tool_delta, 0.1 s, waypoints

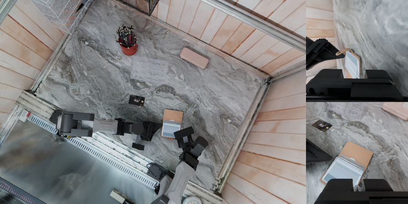R 150 1158 -24, -23 69 68, 94 -2 33, 0. L 39 1157 27, 85 50 -15, -50 87 7, 13. Camera 1182, 0 99 13, 100 0 0

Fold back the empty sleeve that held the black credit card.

R492494500501497504500 L499495505503499500501
